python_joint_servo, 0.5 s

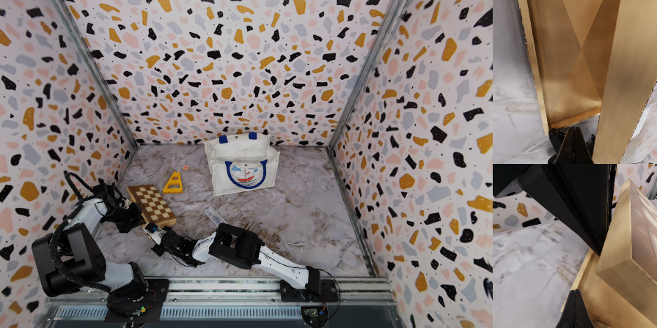R joints 75 147 88 46 11 4, 198 316 28, 43 87 -23, 89 -45 -2, 0. L joints 25 80 46 -51 24 -19, 238 341 71, 26 -34 -90, 62 -66 43, 0. Camera -148 -63 884, 65 -1 -76, 0 -100 2
right.servo_j([1.305, 2.570, 1.537, 0.794, 0.186, 0.075])
right.gripper.move(0.000)
left.servo_j([0.445, 1.395, 0.800, -0.889, 0.421, -0.323])
left.gripper.move(0.000)

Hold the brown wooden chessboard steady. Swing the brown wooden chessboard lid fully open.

right.servo_j([1.305, 2.614, 1.550, 0.766, 0.186, 0.072])
left.servo_j([0.090, 1.472, 1.123, -1.069, 0.200, -0.712])
